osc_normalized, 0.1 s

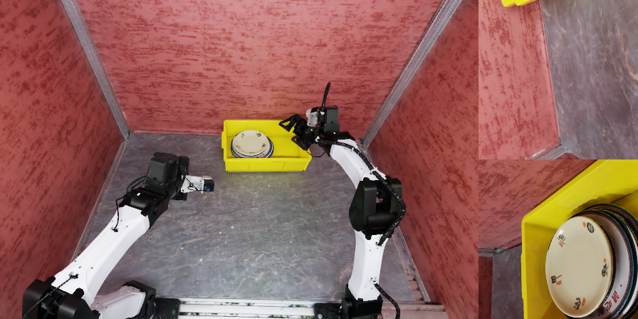R 582 -146 211, 64 57 -52, -4 -64 -77, 90. L 356 216 232, 81 -12 -57, -57 8 -82, 91. Camera -114 56 883, 63 -2 -78, 2 -100 4

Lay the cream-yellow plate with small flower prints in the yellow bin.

[0.000, 0.000, 0.000, 0.000, 0.000, 0.000, -0.99, 0.000, 0.000, 0.000, 0.000, 0.000, 0.000, -0.99]
